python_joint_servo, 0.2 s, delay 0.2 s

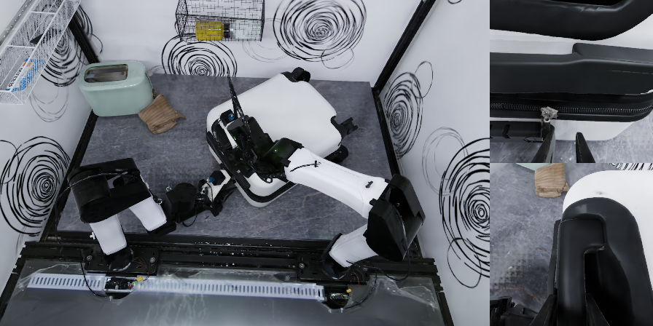R joints 51 84 64 -25 9 10, 280 -1 204, 57 44 -69, 61 -79 -1, 28. L joints -57 102 13 75 -4 -1, 215 0 88, 59 -77 -25, -79 -61 0, 20. Camera -176 -43 894, 51 0 -86, 3 -100 2
right.servo_j([0.898, 1.464, 1.119, -0.435, 0.163, 0.174])
right.gripper.move(0.028)
left.servo_j([-0.996, 1.787, 0.230, 1.303, -0.076, -0.010])
left.gripper.move(0.020)

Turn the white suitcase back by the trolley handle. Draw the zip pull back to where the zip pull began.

right.servo_j([0.883, 1.459, 1.106, -0.471, 0.208, 0.220])
right.gripper.move(0.018)
left.servo_j([-0.998, 1.788, 0.231, 1.306, -0.080, -0.015])
